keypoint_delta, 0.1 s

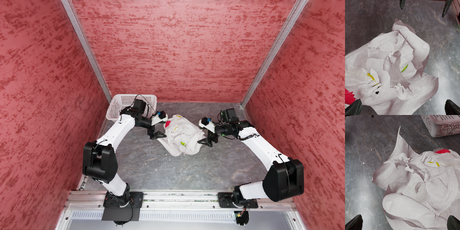R 170 673 416, -79 59 17, 22 1 97, 90. L -40 660 445, 82 57 6, 8 -1 -100, 90. Camera 883, 1 77 64, 100 -1 0

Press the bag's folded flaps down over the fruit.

R519483473490497549528496527 L500500500500500496500500504
